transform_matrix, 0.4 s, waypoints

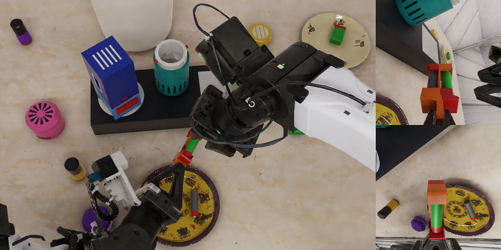R 250 -40 154, 7 38 -92, -44 -82 -37, 26. L 209 5 106, 86 -48 -19, -4 -43 90, 5. Camera 3 -2 745, 41 -2 -91, -1 -100 2
right matrix: 0.893 -0.444 0.067 0.250 -0.434 -0.816 0.382 -0.040 -0.116 -0.370 -0.922 0.154; gripper: 0.026
left matrix: 0.513 -0.044 0.857 0.209 0.765 -0.430 -0.480 0.005 0.390 0.902 -0.187 0.106; gripper: 0.005

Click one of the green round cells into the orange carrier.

right matrix: 0.937 -0.349 -0.006 0.260 -0.280 -0.762 0.584 -0.053 -0.208 -0.546 -0.812 0.168
left matrix: 0.441 -0.208 0.873 0.210 0.572 -0.684 -0.453 0.002 0.691 0.699 -0.182 0.111; gripper: 0.000
